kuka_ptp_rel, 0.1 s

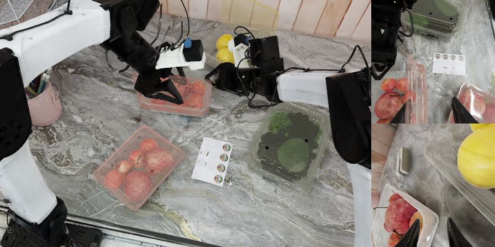R joints 29 131 85 5 -28 28, 471 36 45, 37 73 -58, 36 -69 -63, 38. L joints -17 99 81 -59 39 67, 316 98 175, 0 -65 -76, -100 -1 1, 50. Camera -111 6 720, 53 10 -84, 19 -98 1

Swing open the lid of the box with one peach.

R: PTP_REL {A1 -0.11, A2 -0.61, A3 0.55, A4 -1.33, A5 -0.46, A6 -0.44}
R: GRIP(37.8)
L: PTP_REL {A1 0.29, A2 1.09, A3 2.07, A4 -1.24, A5 0.08, A6 0.36}
L: GRIP(50.0)
